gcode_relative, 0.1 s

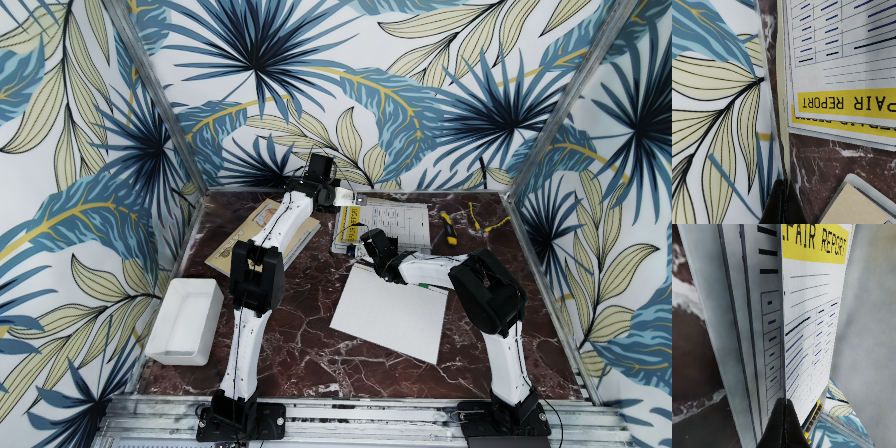R 470 -79 47, 78 -15 -61, 61 -4 79, 1. L 577 67 164, 59 -38 -71, -72 15 -68, 2. Camera -105 79 896, 62 0 -79, -1 -100 -1

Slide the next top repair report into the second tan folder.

T1 G91 G1 X-0.7 Y-0.1 Z-0.3 A0.0 B0.0 C0.0 S0.0
T2 G91 G1 X0.0 Y0.0 Z0.0 A0.0 B0.0 C0.0 S0.0
